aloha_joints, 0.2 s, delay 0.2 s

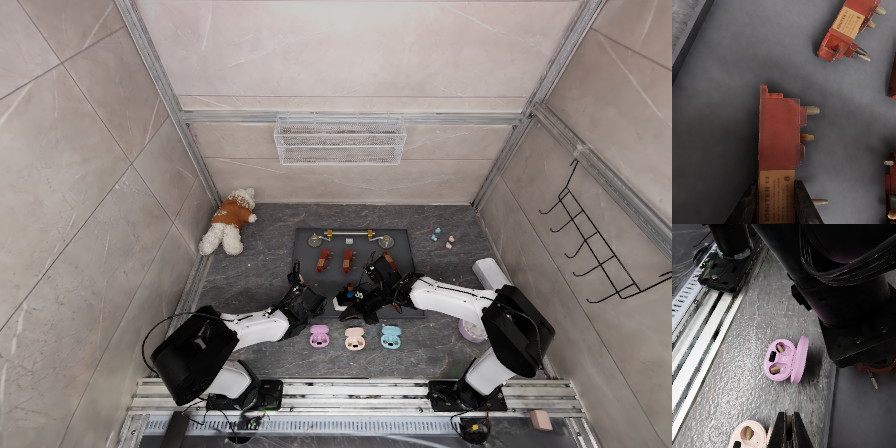R joints 45 94 53 -18 -44 -47, 182 34 115, -22 76 -61, 97 26 -3, 4. L joints -42 82 28 -1 -20 -58, 265 140 35, 62 -11 -78, 27 -90 33, 23. Camera -121 62 902, 64 0 -77, 0 -100 1
[-0.737, 1.430, 0.481, -0.022, -0.353, -1.021, 0.25, 0.787, 1.641, 0.927, -0.309, -0.775, -0.816, 0.04]

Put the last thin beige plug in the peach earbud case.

[-0.734, 1.430, 0.481, -0.020, -0.354, -1.021, 0.19, 1.013, 1.603, 0.969, -0.594, -0.327, -0.690, 0.00]
